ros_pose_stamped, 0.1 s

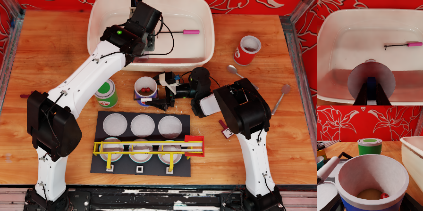R 368 32 47, -5 100 -4, 100 5 -1, 76. L 499 67 186, 68 2 -73, 2 -100 -1, 12. Camera -12 18 860, 38 -3 -93, 1 -100 3
right_pose: {position: {x: 0.3676, y: 0.0316, z: 0.0467}, orientation: {x: -0.501, y: -0.521, z: -0.475, w: 0.503}}
right_gripper: {position: 0.0755}
left_pose: {position: {x: 0.4987, y: 0.0667, z: 0.1857}, orientation: {x: -0.930, y: -0.009, z: -0.367, w: 0.007}}
left_gripper: {position: 0.0116}

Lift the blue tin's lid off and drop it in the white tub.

right_pose: {position: {x: 0.3673, y: 0.0315, z: 0.0468}, orientation: {x: -0.501, y: -0.521, z: -0.475, w: 0.503}}
right_gripper: {position: 0.0349}
left_pose: {position: {x: 0.5211, y: 0.0630, z: 0.1468}, orientation: {x: -0.932, y: 0.003, z: -0.362, w: 0.002}}
left_gripper: {position: 0.0000}
